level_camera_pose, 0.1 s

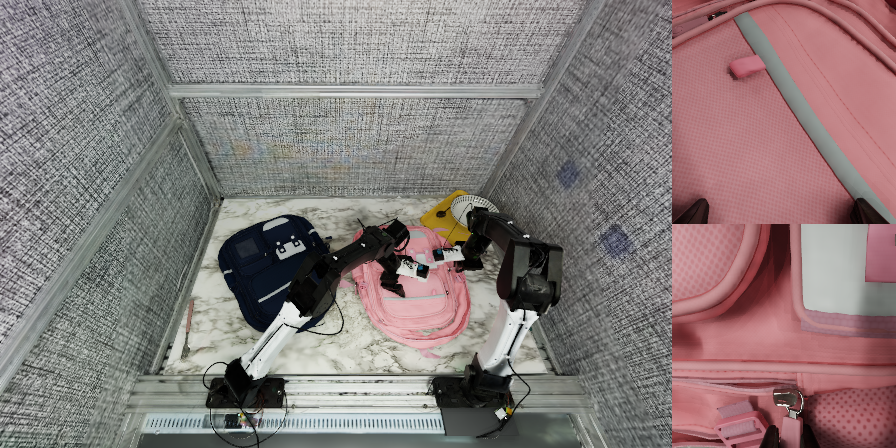R 423 840 495, -8 100 -1, 1 1 100, 11. L 234 840 434, 56 78 -28, -48 4 -88, 76. Camera 886, 0 77 64, 100 0 0
R606710374492600499501501600011 L558710358556578472452504412076

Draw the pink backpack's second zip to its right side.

R605710378492600502496498600000 L555717357551581471453497412076
